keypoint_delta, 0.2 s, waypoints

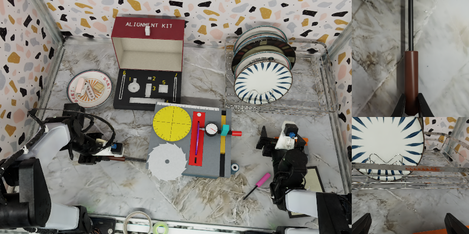R 360 799 330, 17 26 95, 99 -5 -16, 93. L -228 854 256, 41 91 -5, -11 0 -99, 17. Camera 887, 1 90 43, 100 -1 0

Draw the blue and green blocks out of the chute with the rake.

R500500500500499500500500500 L477497504500500513498500480
